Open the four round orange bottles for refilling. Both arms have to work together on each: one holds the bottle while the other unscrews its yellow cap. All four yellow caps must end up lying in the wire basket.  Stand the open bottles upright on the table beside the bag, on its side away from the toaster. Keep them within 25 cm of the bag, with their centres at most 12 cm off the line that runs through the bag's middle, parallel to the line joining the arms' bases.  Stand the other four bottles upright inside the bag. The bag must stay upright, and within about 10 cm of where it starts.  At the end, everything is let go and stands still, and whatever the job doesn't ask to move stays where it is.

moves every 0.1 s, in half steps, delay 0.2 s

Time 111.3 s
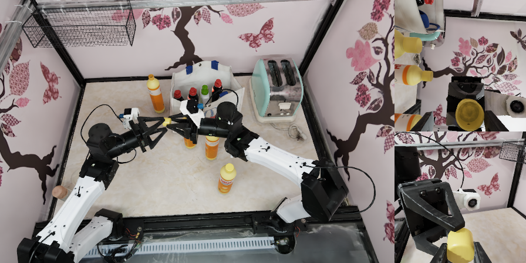C560 R471660350401502515515501599027 L471662350586504550501400506050

L499484506510496497500
L500486503509498498500
L500488500507500500500
L500490500507500500500
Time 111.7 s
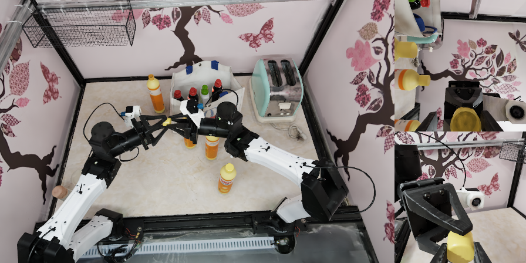C560 R471660350401502515515501599027 L471661351586503552501400504043

L500492500507500500492
L500492500506500498492
hold
hold
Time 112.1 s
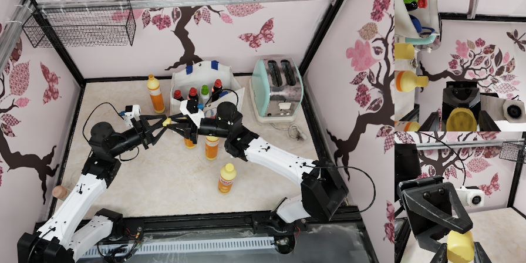C560 R471660350401502515515501599027 L471660351586501552500400502035

L500506500
L500508500
L500508500498500501465
L500508500498500501465
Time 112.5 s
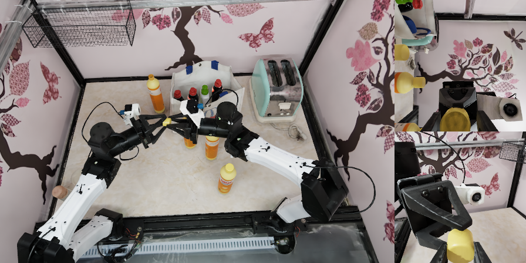C560 R471660350401502515515501599027 L471659351586500552500400500035

L502506499498500501474
R500504500 L502506499498500501474
L500506500498500501474
R500504500499500498520 L502504499
R500504500499500498520 L502506499
R500504500499500498518 L500506500
